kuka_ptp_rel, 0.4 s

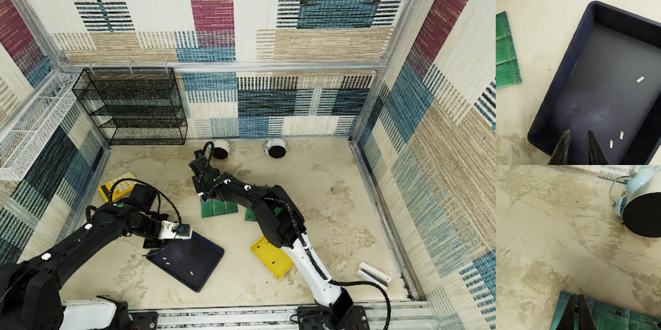R joints 44 140 111 -14 16 14, 495 99 56, 70 28 -66, 37 -93 0, 4. L joints -17 76 48 -48 23 79, 229 171 89, 10 -44 -89, -98 10 -17, 17. Camera -127 -61 884, 63 -1 -77, -3 -100 -1

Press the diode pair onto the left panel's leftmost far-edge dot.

R: PTP_REL {A1 0.00, A2 -0.33, A3 -1.08, A4 1.23, A5 0.01, A6 0.05}
R: GRIP(0.0)
L: PTP_REL {A1 0.12, A2 0.15, A3 0.15, A4 -0.10, A5 0.20, A6 0.41}
L: GRIP(16.0)
